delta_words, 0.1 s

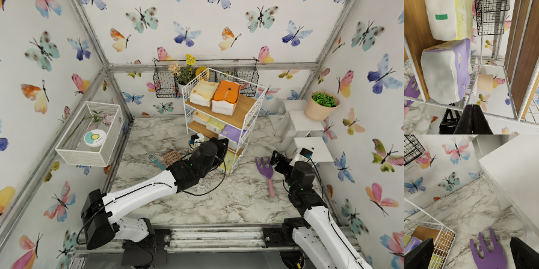R 373 682 418, 10 32 94, 88 41 -24, 89. L 90 547 409, 56 23 80, 14 -97 18, 0. Camera 878, -1 77 63, 100 1 0

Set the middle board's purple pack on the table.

L up 10 away 3 tipaway 1 tipright 1
